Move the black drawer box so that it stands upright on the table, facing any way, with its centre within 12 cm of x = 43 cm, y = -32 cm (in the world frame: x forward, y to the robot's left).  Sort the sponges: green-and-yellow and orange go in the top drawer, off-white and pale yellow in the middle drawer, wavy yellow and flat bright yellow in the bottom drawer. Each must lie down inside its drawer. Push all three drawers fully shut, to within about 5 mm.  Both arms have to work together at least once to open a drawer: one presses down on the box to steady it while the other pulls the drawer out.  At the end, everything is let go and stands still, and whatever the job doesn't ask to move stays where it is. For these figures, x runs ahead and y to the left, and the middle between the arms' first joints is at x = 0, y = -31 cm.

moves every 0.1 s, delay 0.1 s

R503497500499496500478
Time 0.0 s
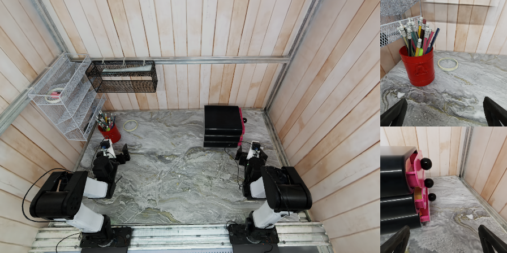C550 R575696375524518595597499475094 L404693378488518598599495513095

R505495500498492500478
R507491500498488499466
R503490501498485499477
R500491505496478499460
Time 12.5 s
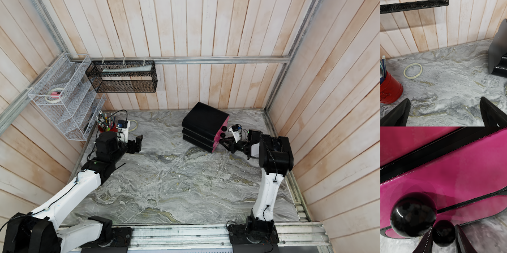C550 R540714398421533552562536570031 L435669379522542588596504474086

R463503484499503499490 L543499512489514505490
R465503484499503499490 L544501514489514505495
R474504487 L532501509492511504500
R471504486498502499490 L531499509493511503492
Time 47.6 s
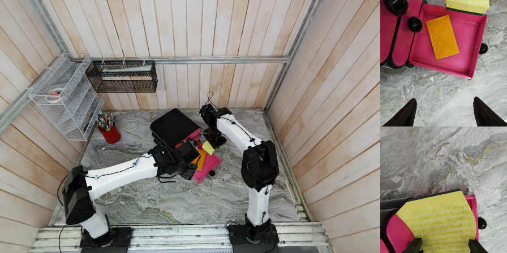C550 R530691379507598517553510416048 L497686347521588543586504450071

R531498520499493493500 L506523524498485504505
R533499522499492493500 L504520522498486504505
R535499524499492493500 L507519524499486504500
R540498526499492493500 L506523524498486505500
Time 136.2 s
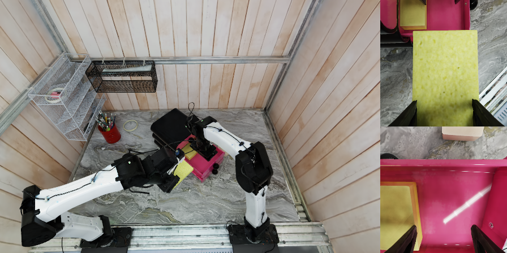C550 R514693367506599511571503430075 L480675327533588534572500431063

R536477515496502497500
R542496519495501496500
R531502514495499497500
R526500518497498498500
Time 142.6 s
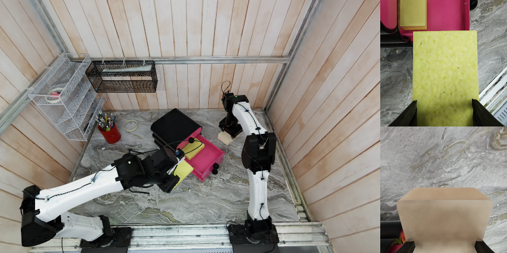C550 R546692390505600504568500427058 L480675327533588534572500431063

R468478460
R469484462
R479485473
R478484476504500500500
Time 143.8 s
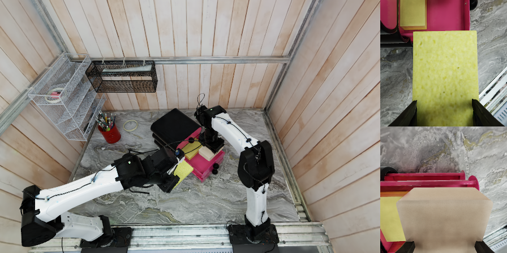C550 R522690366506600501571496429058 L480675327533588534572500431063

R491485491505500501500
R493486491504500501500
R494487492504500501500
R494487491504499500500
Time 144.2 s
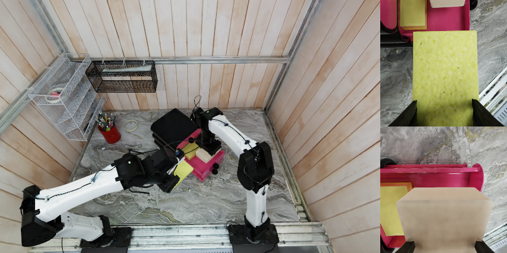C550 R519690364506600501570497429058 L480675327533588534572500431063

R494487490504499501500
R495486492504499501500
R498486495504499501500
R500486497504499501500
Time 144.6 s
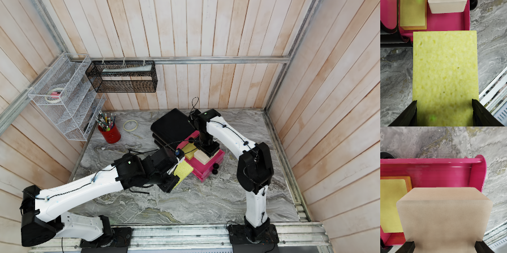C550 R517690362506600501570496429058 L480675327533588534572500431063

R500486497504499501500
R500486497504499501500
R500486497504499501500
R500488497504499501500
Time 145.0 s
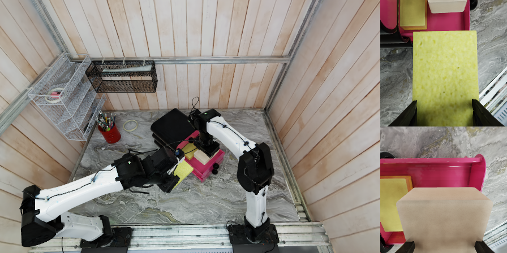C550 R517688362506600503571498429058 L480675327533588534572500431063

R501493498
R501498499
R501502500
R500503500
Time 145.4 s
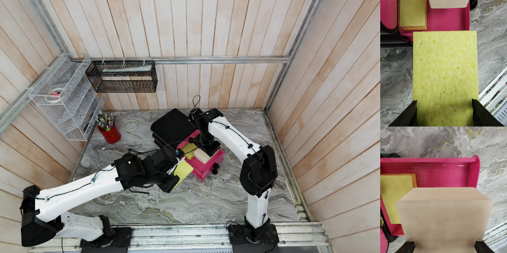C550 R517686362505600506571501430058 L480675327533588534572500431063

R500503499
R500502499
R500502500
hold
hold
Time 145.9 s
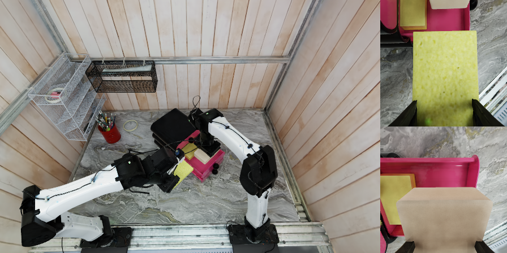C550 R517686361505600505571500430058 L480675327533588534572500431063

R495515504
R491529508
R491531509
R492535509
R494536508
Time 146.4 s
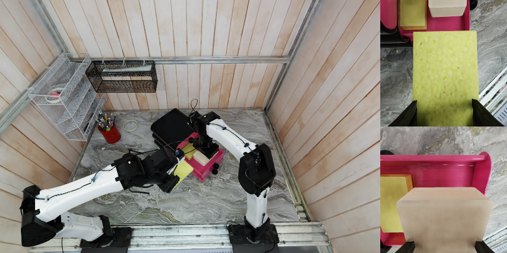C550 R516693362506600504571499430058 L480675327533588534572500431063

R496536506
R496534506
R495523508
R495513508
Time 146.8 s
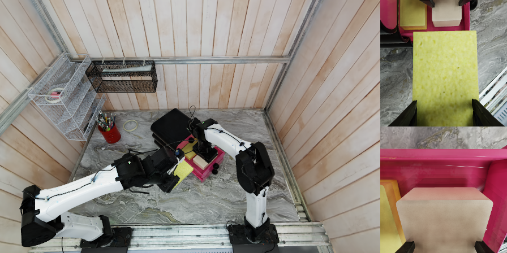C550 R516703362506600504571498430058 L480675327533588534572500431063

R496507507501500501515
R498506504500500500515
R498506503500500500509
R499506502
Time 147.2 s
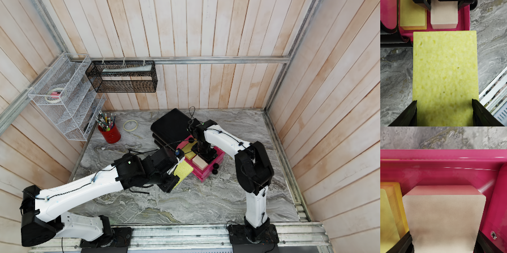C550 R515703363505600505571500430072 L480674327533588534572500431063

R499505502
R500503501
hold
hold
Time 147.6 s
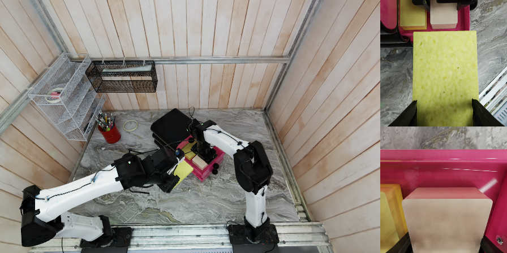C550 R515704364505600505571500430072 L480674327533588534572500431063

R501481500
R501462499
R504454497502497500500
R508456492504494500500
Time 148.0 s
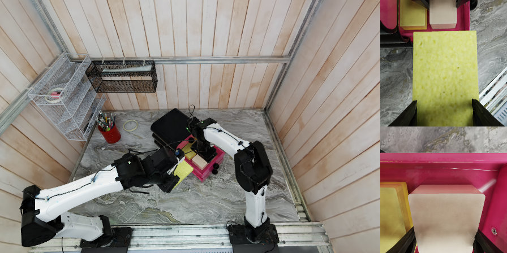C550 R514698365504600507571502430072 L480674327533588534572500431063

R513470485507487499500
R513476486511482499500
R510482489515478500500
R506486497518476501500
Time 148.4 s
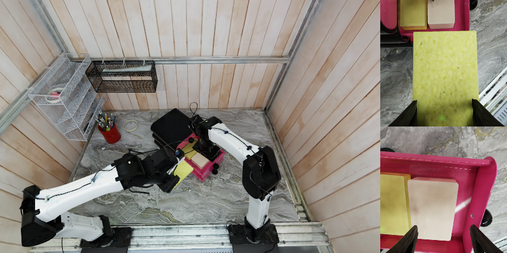C550 R519693360505599513579503439072 L480674327533588534572500431063

R504488501519475502495
R503488503520474503495
R502487504521474503500
R501488504522474503500
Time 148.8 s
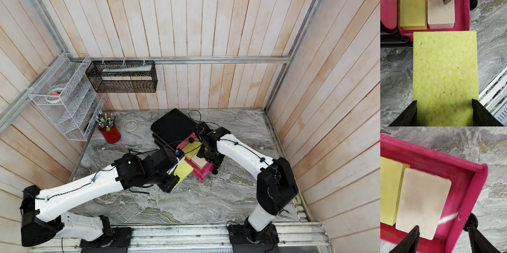C550 R522694356501597526591510460067 L480674327533588534572500431063

R500487505522474503500
R500488505522474503500
R500487506522474504500
R501487505522474504500
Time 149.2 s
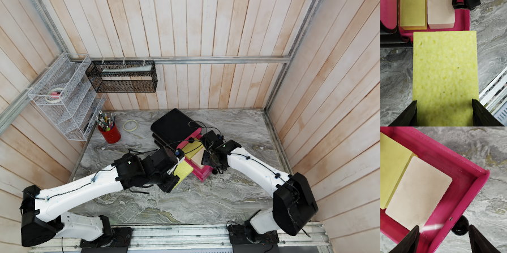C550 R525695353493592539598514485067 L480674327533588534572500431063

R500486505522474504494
R499486505522474505494
R497486505522473505495
R497485504522473505500
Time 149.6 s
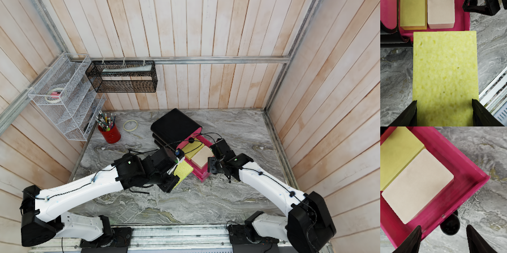C550 R527696351481584551598517510061 L480674327533588534572500431063

R499488500521472503500
R501491496520472502500
R501494493519472501500
R500495492518472500500
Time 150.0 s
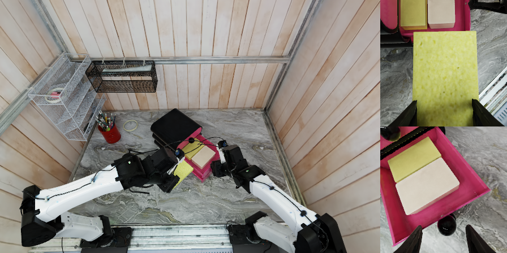C550 R531696350468575558593514533060 L480674327533588534572500431063

R494489497516477502500
R492483501518478503500
R492482501518478504500
R494484500517480504500
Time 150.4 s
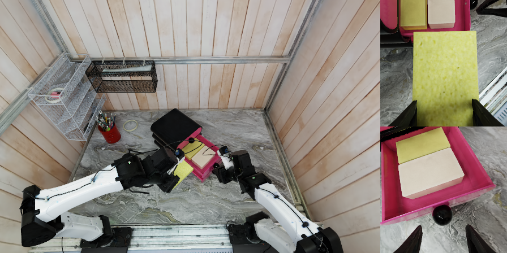C550 R533698347458570558586510550060 L480674327533588534572500431063

R494484499518479504494
R493483498519478504494
R495484497519478504500
R493482499516483504500
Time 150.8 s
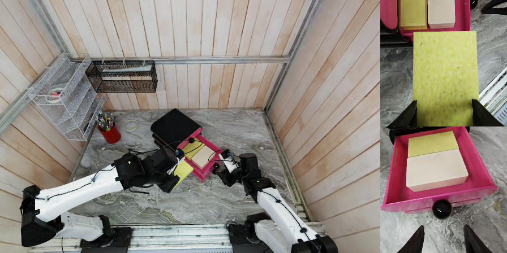C550 R534699346449565557578506562054 L480674327533588534572500431063

R490482500513487504500
R489482502511490503500
R492483502509493503500
R493485502508494503500
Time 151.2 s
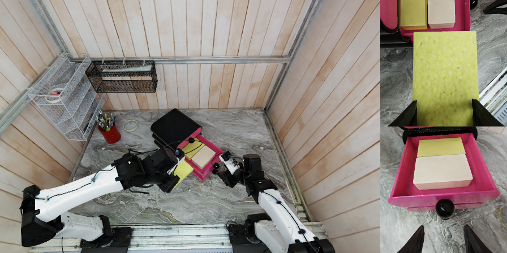C550 R534698346445562556574503568054 L480674327533588534572500431063

R494485503508495503500
R495487502507496503500
R497491502504498502500
R499496501
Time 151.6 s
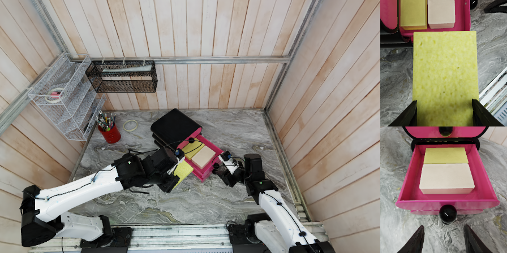C550 R532695346441556558570501571054 L480674327533588534572500431063

hold
hold
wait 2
R499507505501500501500
R497513508502500503500
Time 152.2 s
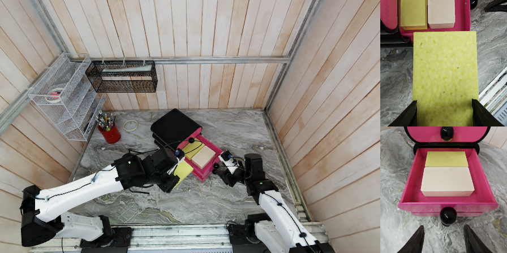C550 R532694346440555558570500572054 L480674327533588534572500431063

R496518511503500504500
R494518513505499505500
R489507518505500504500
R483497523506500504500
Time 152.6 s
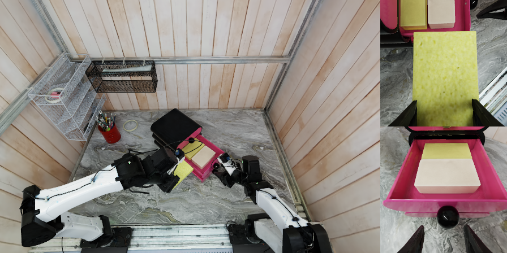C550 R531703349439555557569503572054 L480674327533588534572500431063

R475490531508501505500
R469489536508502505500
R475486534508503505500
R475482538510504507500
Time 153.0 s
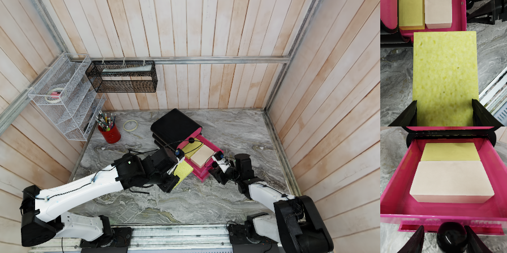C550 R523705355436552556567504574054 L480674327533588534572500431063

R473482540511505508500
R472484538510504507500
R470483539511504508500
R469482541512504509500
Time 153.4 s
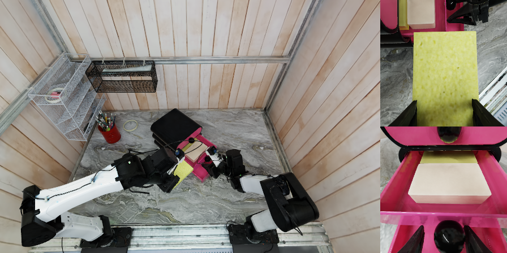C550 R515705363434546559568503574054 L480674327533588534572500431063

R471483538511504508500
R469482538511504508500
R468482538510504508500
R474485531509503507500
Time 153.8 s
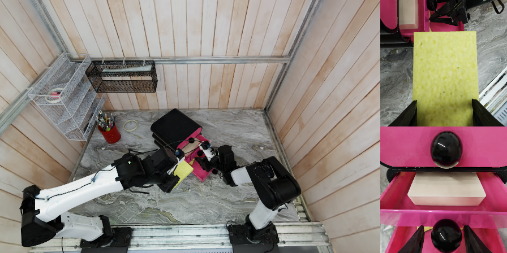C550 R506705373432539562568502573054 L480674327533588534572500431063

R480486526507503506500
R484487520505503504500
R482490520503503503500
R481492520502502502500
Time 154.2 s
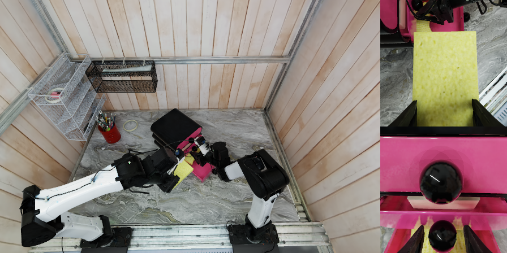C550 R501702379431533564568500573054 L480674327533588534572500431063

R486496514501502502500
R492498509
R495501504
R495501504
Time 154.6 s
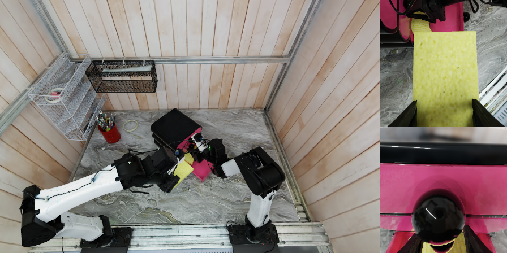C550 R498701382431532565568500573054 L480674327533588534572500431063

R506498494496504500500
R517496483492505500500
R525495476490505499500
R533493473489505499500
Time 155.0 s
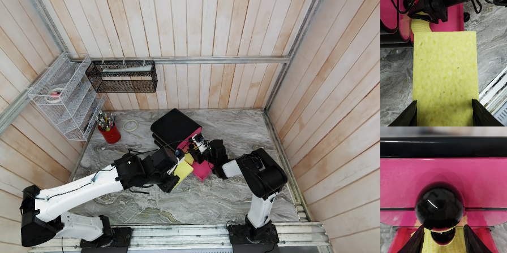C550 R501700378432535565570503572054 L480674327533588534572500431063

R537498475487506499500
R537506474485505498500
R538512474484504498500
R539515475483504498500
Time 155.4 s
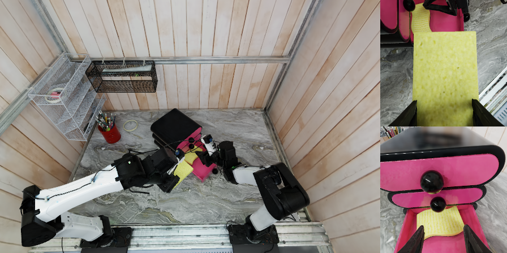C550 R512696372436540566574508567054 L480674327533588534572500431063

R538516477483503498500
R538517476484502498500 L509507510
R538517475484501498500 L518514520
R536518474484501498500 L525518526
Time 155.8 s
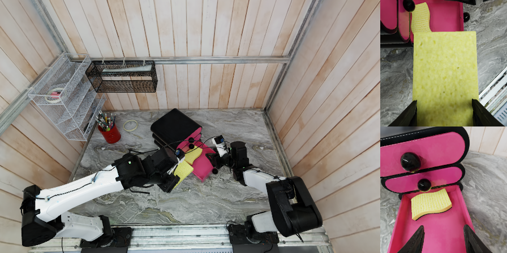C550 R526698369441549565579516560054 L482676328533588534572500431063

R535517473484500499500 L529520531501500499500
R535516472485499499500 L530517532502500498500
R534514474486499499500 L530514531503501497500
R532511474486499499500 L531514532502501497500
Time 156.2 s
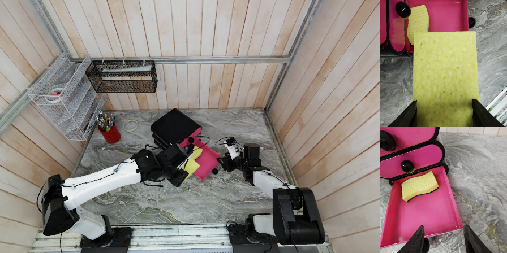C550 R540702363446558561582522552054 L490683337531589534573501431063

R532507476487498499500 L531516533502501497500
R531505478488498500500 L530516532502501497500
R517503482491497500500 L530518532
R502503484494495501500 L529517531
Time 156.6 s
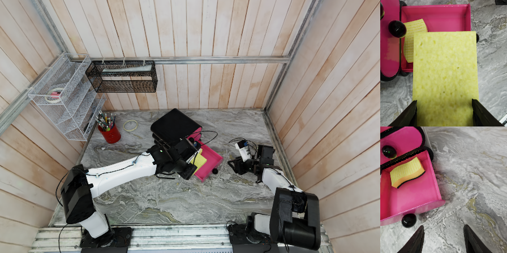C550 R553704360450564558585525546054 L498689346532588535573500431063

R494504487495495502500 L528516530
R494502491496496502500 L520512522
R495501493497497502500 L516511518
R496500495498497502500 L514510516
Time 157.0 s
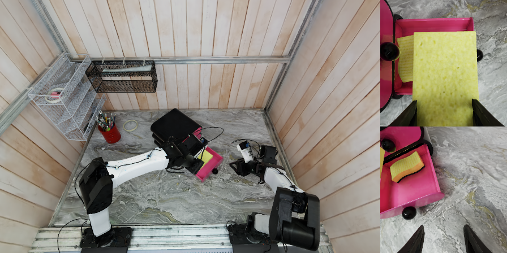C550 R552705357448566554584527547054 L505693353533587535573500431063

R497500496 L514511516
R498499498 L511512515
L509512512
L508510511
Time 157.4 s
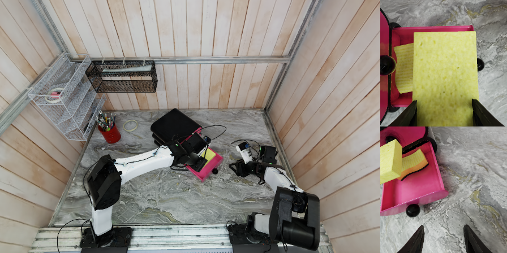C550 R551705356446566552582529549054 L509695357534587535572500431063

L507509511
L507509510
L506509511
L505510509
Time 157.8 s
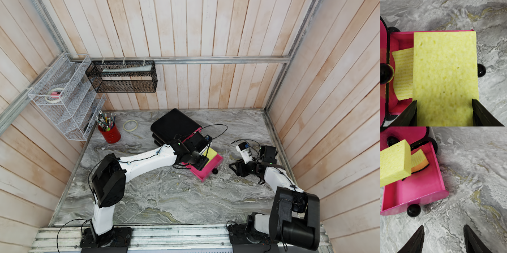C550 R551705356445566552582529549054 L511696359534587536572500431063

L504508507
L502507505
L502506505
L501506504
